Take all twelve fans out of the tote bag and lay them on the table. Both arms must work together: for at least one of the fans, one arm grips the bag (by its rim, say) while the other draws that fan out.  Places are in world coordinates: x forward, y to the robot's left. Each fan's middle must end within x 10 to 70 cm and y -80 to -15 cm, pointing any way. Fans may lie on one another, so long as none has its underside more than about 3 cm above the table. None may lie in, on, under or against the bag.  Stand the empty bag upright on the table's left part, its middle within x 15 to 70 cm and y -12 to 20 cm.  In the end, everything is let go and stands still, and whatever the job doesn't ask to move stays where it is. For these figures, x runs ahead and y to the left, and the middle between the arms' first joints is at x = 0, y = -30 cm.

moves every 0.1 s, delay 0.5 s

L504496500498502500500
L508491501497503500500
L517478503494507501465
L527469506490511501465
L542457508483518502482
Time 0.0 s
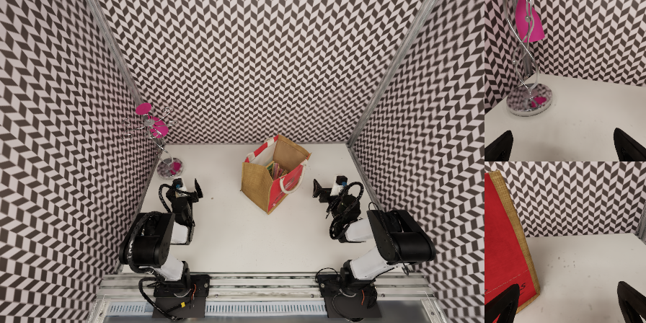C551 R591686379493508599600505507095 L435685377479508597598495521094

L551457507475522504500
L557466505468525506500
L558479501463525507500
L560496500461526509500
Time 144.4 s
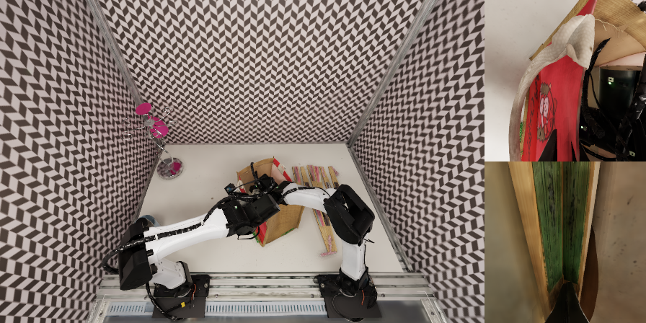C551 R511715348453588495580544541000 L507673343510571570575448542012

R543505509504503480500
R538503505503503482500
R533493501501503484500
R530482500500502486500
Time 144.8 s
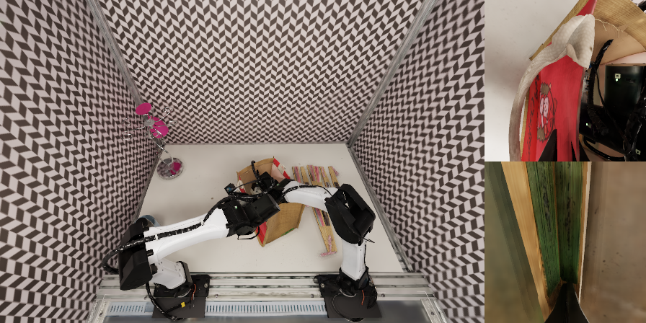C551 R515715352461592501583535543000 L507673343510571570575448542012

R532477502502504483500
R530471506505505481500
R529473512509507477500
R531478516512509472500
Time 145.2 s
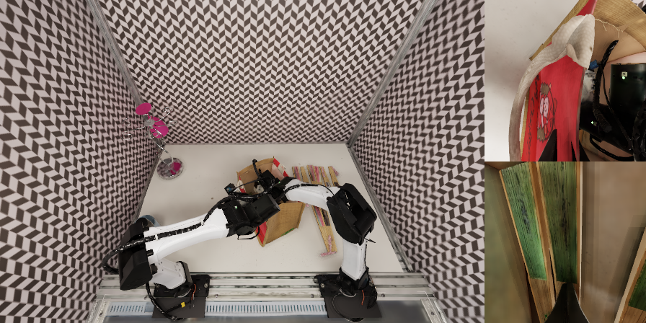C551 R520715355469595506586526543000 L507673343510571570575448542012

R529487512511508474500
R527496507508507476500
R523506503505506483500
R516510503503504489500
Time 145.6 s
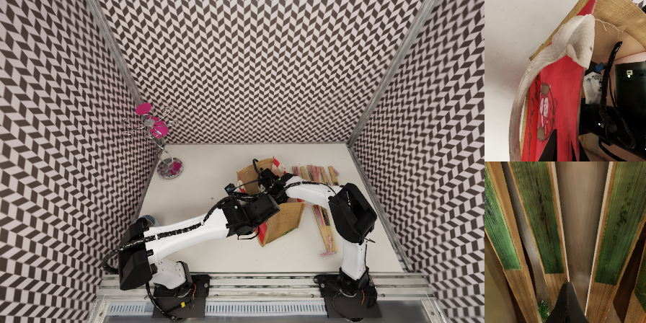C551 R528712357486599509591510540000 L507673343510571570575448542012

R509510502503503494500
R507512501502502496500
R505507500502502497500
R505503500502502497500
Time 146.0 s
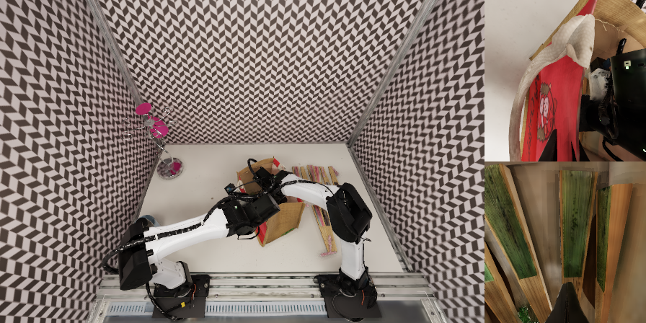C551 R534713360507598517593487535000 L507673343510571570575448542012

R505503499501502497500
R505503499501502497500
R505503499
R505503499
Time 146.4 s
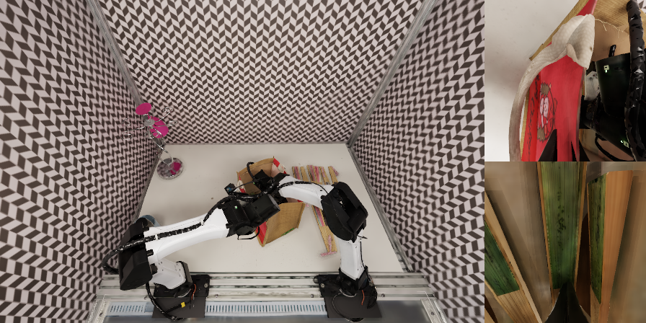C551 R535716360510598518593484534000 L507673343510571570575448542012

R501503497500501498500
R497503496499501499500
R490504493498501500500
R484505491498500502500
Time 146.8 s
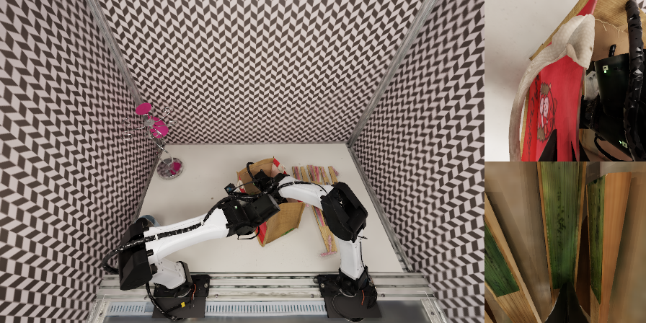C551 R535716361511598519593483533000 L507673343510571570575448542012

R478505490497500503500
R475506488496500504500
R478504488495500504500
R484503489495500504500
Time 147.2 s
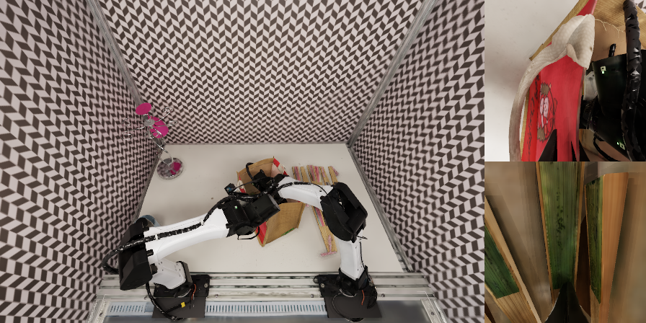C551 R535716361513597521593481532000 L507673343510571570575448542012

R488492489494500503500
R490480490494499503500
R491472487493496507500
R495464486493494511500
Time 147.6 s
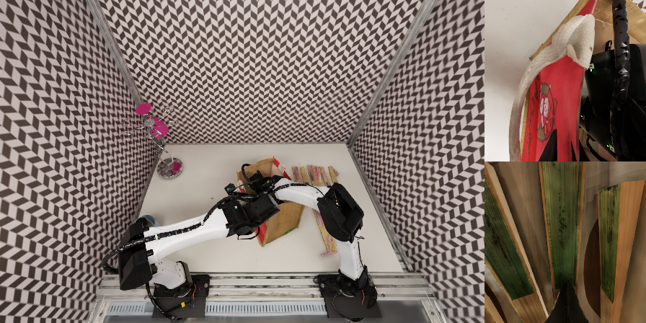C551 R530715360512597523593481531000 L507673343510571570575448542012

R499465487493493513540
R500466489495493514540
R501473493497495510540
R499481495498496506529
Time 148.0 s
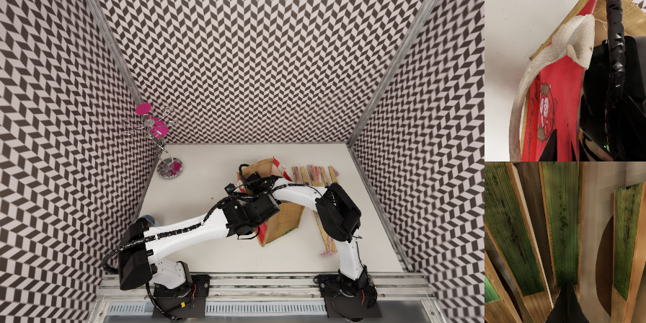C551 R528715358509598519593485532000 L507673343510571570575448542012

R497483496499496504521
R498483498500497504507
R498483498500498503500
R498484498501498503500
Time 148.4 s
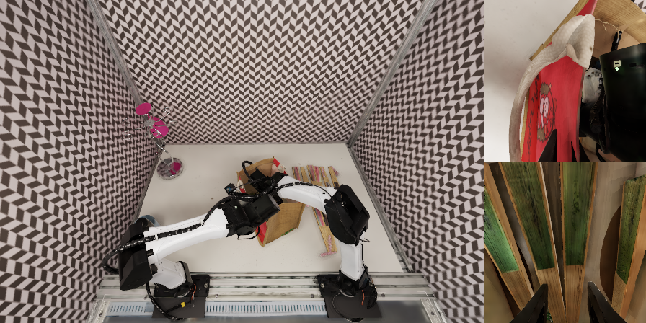C551 R528710355499599514593496537046 L507673343510571570575448542012

R499487500
R499491501
R499496501
R499499502
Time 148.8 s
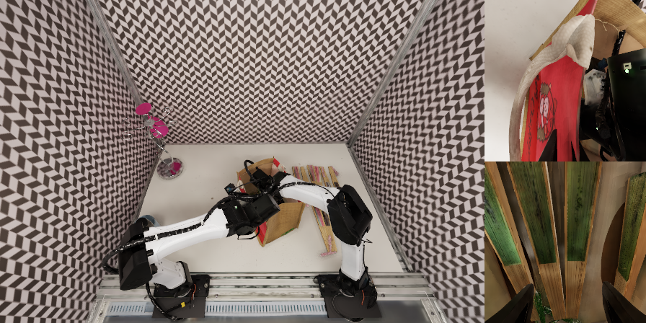C551 R527709355497599512592499539066 L507673343510571570575448542012

R499499502
R499500502
hold
hold
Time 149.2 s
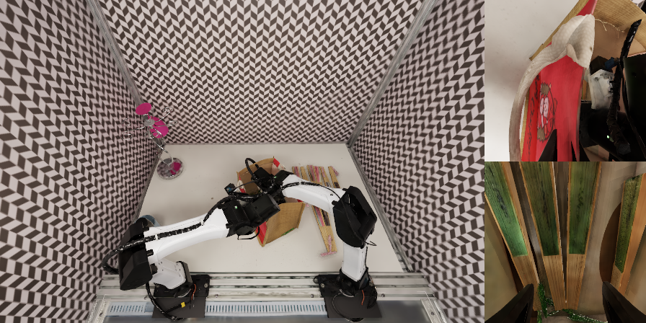C551 R527706354495599513592500540066 L507673343510571570575448542012

hold
R500506498
R500511496
R500522494499499501500
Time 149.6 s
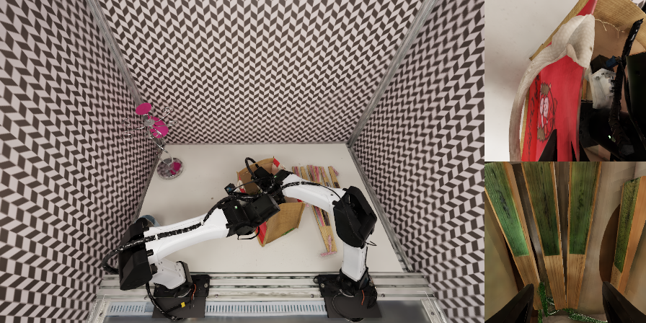C551 R527705355494599513592500540067 L507673343510571570575448542012

R502531491
R501534493
R498533497
R497527500
R498526500
R500522499
R501519497
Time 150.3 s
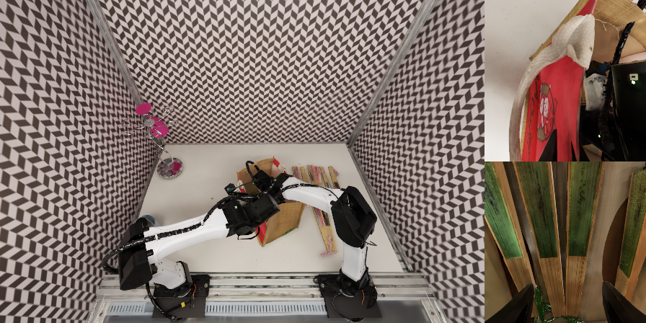C551 R528711353495599512592500540067 L507673343510571570575448542012

R502516496
R503516495498500498500
R504516494497500498500
R504516494497500497500
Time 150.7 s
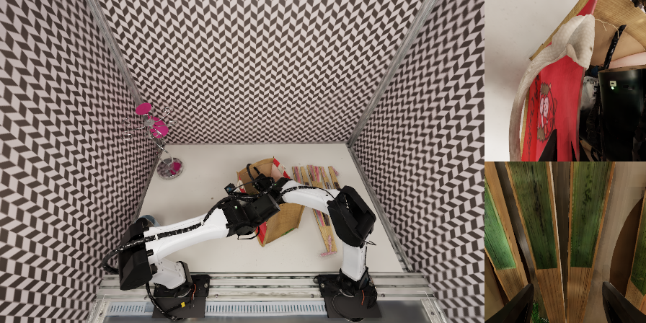C551 R527715354492599514592501540067 L507673343510571570575448542012

R503513495498500498460
R502508497499500499460
R500500500500500500460
R500500500500500500460
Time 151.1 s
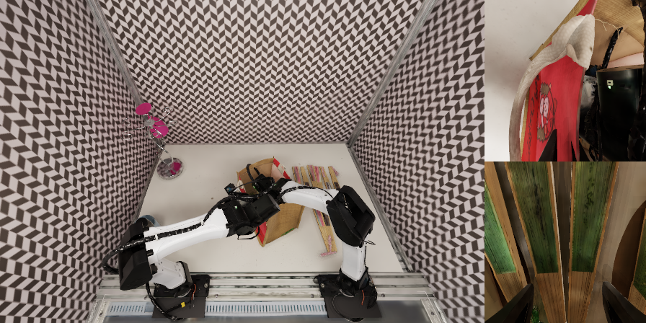C551 R527716354492599515592502540067 L507673343510571570575448542012

R501500500500500500460
R500500500500500500460
R500494500
R500488500
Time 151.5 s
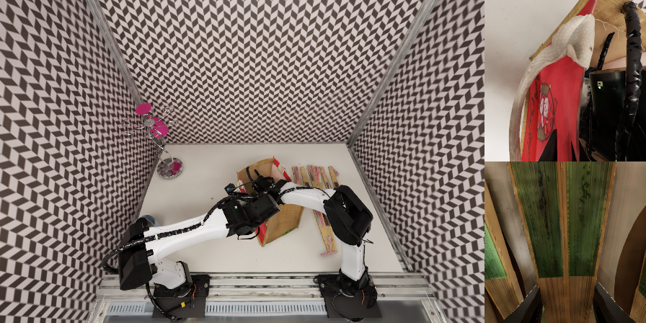C551 R527718354493599514592501540048 L507673343510571570575448542012

R500473500
R500458500
R499452501
R499450502
R501461500
R502473499
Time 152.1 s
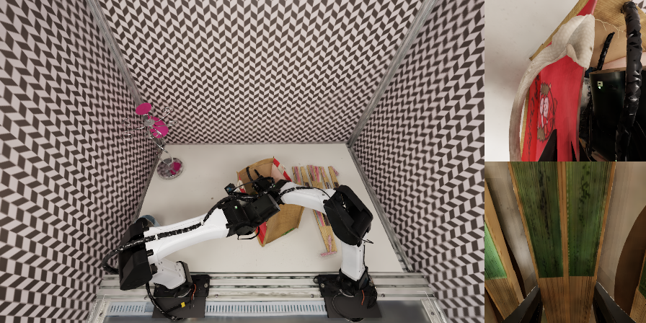C551 R528717353494599513592500540048 L507673343510571570575448542012

R502482498
R501484500
R499484501502500502490
R498484503503500502490
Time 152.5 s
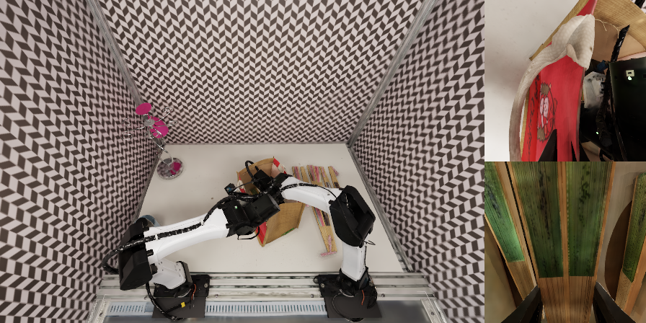C551 R527708354494599513591501540048 L507673343510571570575448542012

R497487503503500502490
R498493502
hold
R501502500
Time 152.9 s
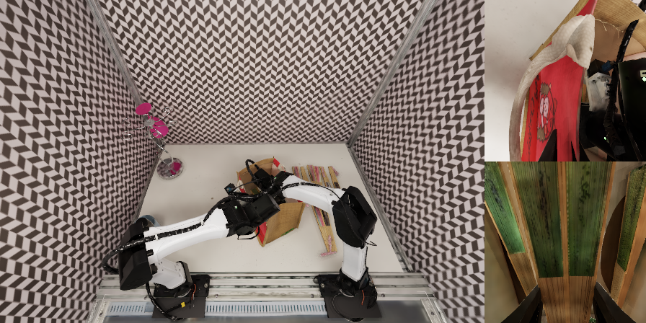C551 R528706353495599511591500540048 L507673343510571570575448542012

R500502501
R500502501
hold
R500502500
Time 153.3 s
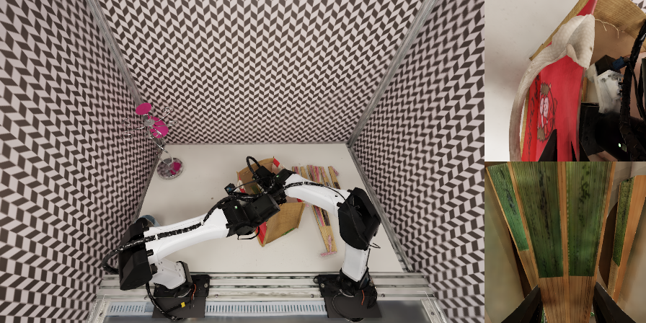C551 R527703354493599513591501540048 L507673343510571570575448542012

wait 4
R500496500500499501490
R500489499501499502490
R499468498505496508490
R499447497509494513490
R496424501515494519490
R494416504518495521490
R492418510516496518490
R489418517514497516490
R492416518510498511490
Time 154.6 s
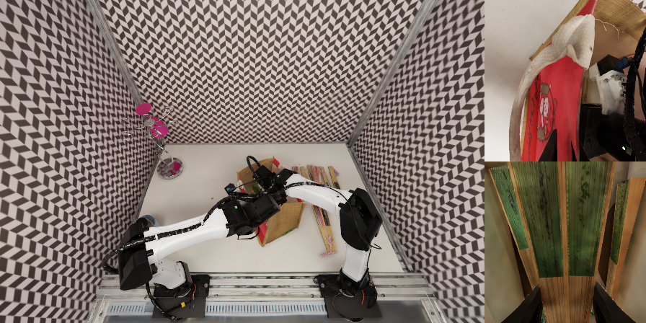C551 R527696354489598518591503542048 L507673343510571570575448542012

R498416515506498507490
R507431509
R514452505496498497490
R537486503493499490490
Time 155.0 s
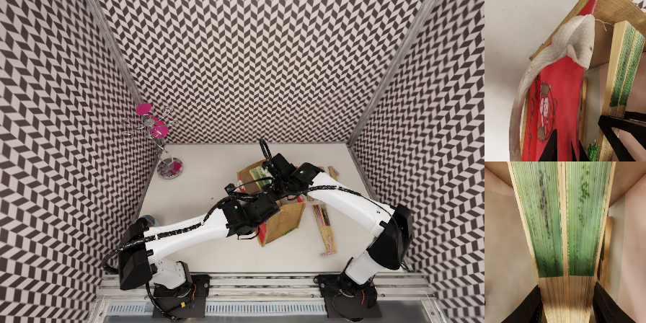C551 R524669357469588536588511547047 L507673343510571570575448542012

R555506506494500487490
R576519509495501484490
R584515512499501485490
R586506513504500486490
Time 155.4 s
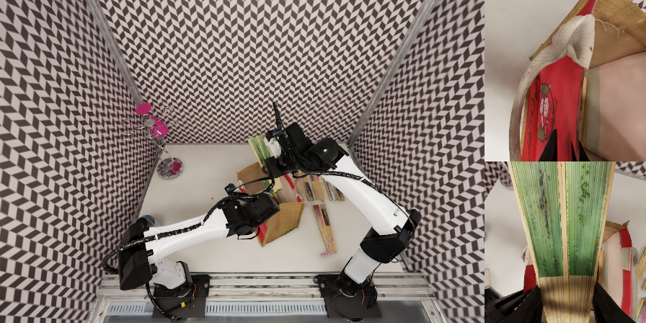C551 R524637363460579547586515548047 L507673343510571570575448542012

R584502514506498487490
R576515504503500489490
R569530496499502491490
R553550477494506495490
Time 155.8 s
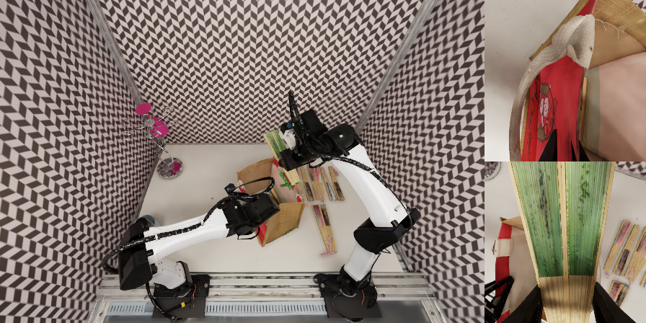C551 R546641368476587543591504542047 L507673343510571570575448542012

R542558468492509499490
R535564462490512502490
R534564462490515503490
R535565463490517503490
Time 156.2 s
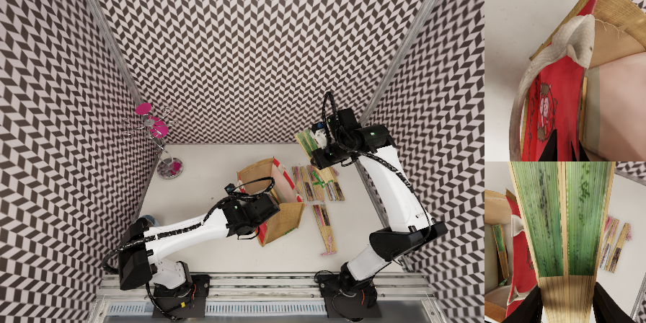C551 R575646368491590543593492536047 L507673343510571570575448542012

R534567461490517504490
R532567464491516504490
R529567466492515504490
R521563476496509504490
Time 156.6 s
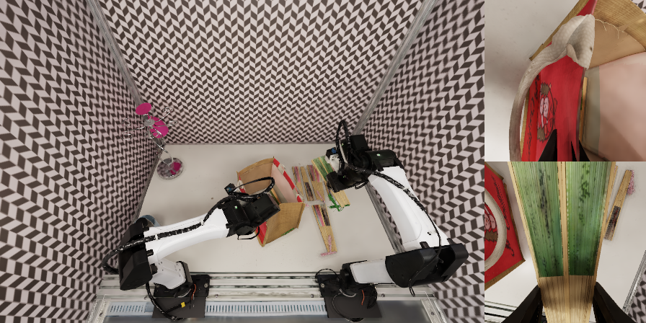C551 R589668353499596529597494525047 L507673343510571570575448542012

R515560485499505504490
R507550496503500503490
R504542503505499503490
R501532507505498502490
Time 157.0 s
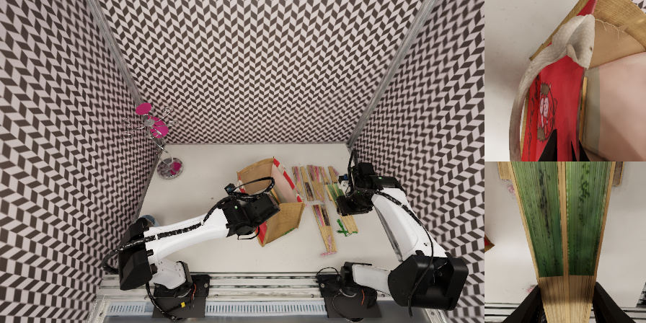C551 R602691337503599512600497505047 L507673343510571570575448542012

R499527508504499503490
R498520507504499503490
R497516505503499503490
R497511502502499503490
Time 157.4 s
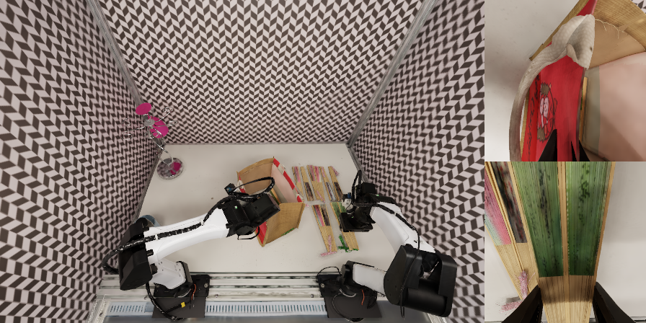C551 R607709330502600508600498500047 L507673343510571570575448542012

R496508500501499503490
R496507498500499504490
R495507497499499504490
R495506496499500504490
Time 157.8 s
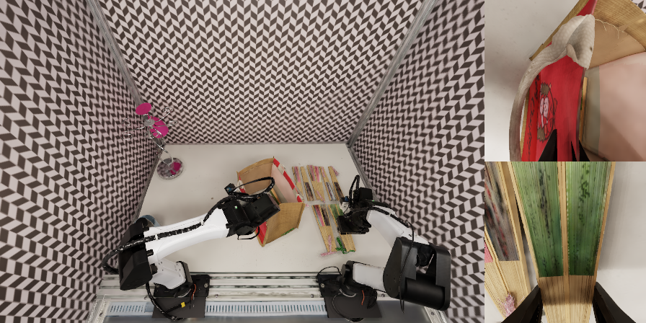C551 R607715332503599512600497500047 L507673343510571570575448542012

R495506495498500504490
R496505496498500503490
R497503498
R498502499
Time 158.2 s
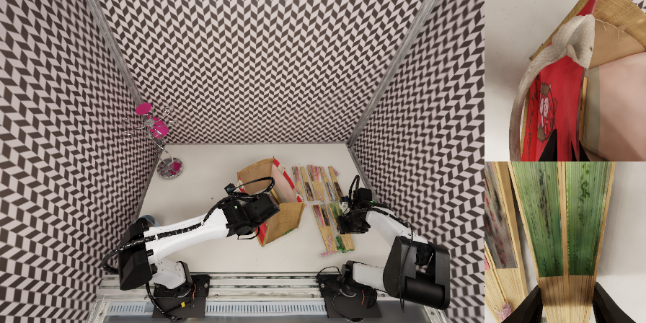C551 R608715333503599513600497501047 L507673343510571570575448542012

hold
hold
hold
hold
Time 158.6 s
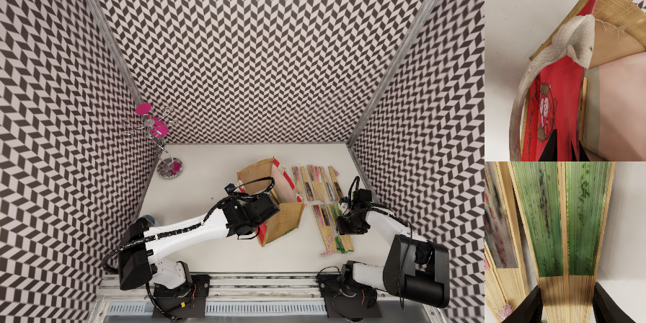C551 R607717333501599512600499501047 L507673343510571570575448542012

R500500500500500500514
R500499500500500500514
R500494500500500500513
R500489500
R497471504501499500500
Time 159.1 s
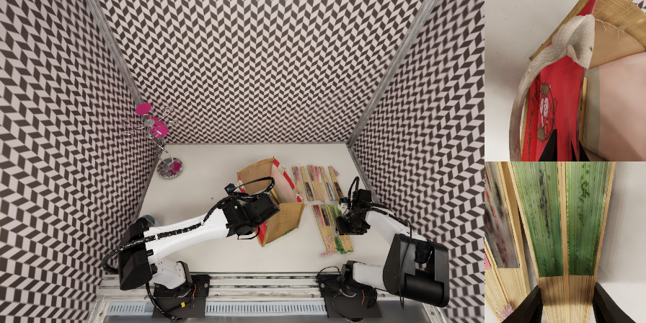C551 R606717332500599512600500501047 L507673343510571570575448542012

R495453509503499500500
R487436522507497500500
R477431528507496501500
R468428533507494502500
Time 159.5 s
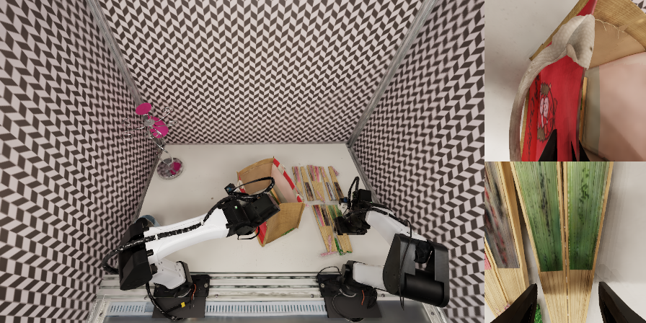C551 R606717332500599511600500501060 L507673343510571570575448542012

R464425536507495502500
R463425538507496502500
R464426539507496502500
R467429537507497502500
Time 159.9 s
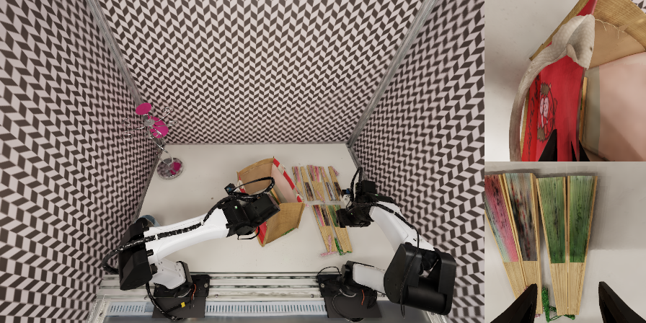C551 R604700340500598520600498506060 L507673343510571570575448542012

R470431536507497501500
R466436531506496501500
R462439528505495500500
R453459508501494501460
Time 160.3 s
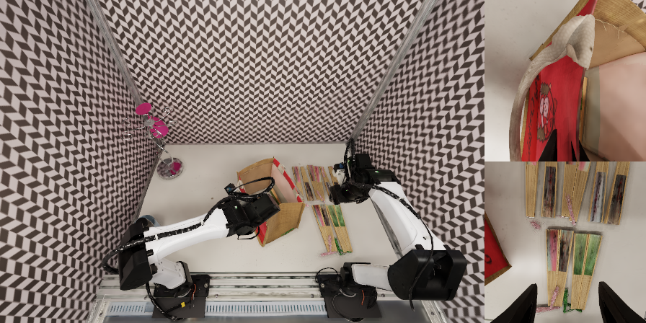C551 R591674357495594533599499516060 L507673343510571570575448542012

R447477490498494501460
R438497469493493501479
R431502463493493502500
R427504463493493503500
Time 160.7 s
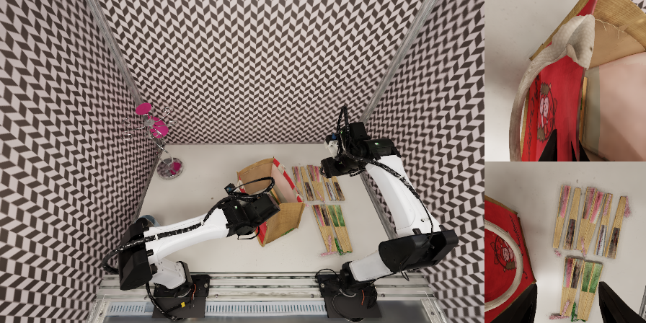C551 R578651371489590543597500525060 L507673343510571570575448542012

R426503465494494504500
R437510472494496502500
R448518478494498500500
R472542488491502495500
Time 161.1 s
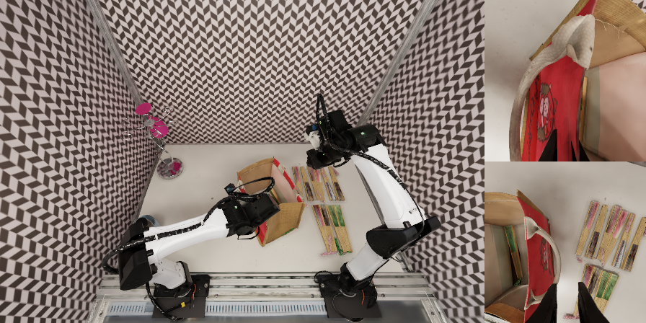C551 R556646366481590538592504538021 L507673343510571570575448542012

R488562497489503491500
R502577504490504486500
R506578510493504484500
R510568516502504482500
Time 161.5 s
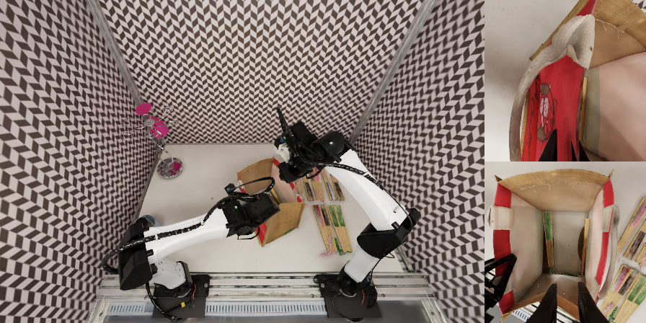C551 R532650354474593527586510550021 L507673343510571570575448542012

R513559520509504481500
R517554523515504478500
R518553524517504476500
R518552524518503475500
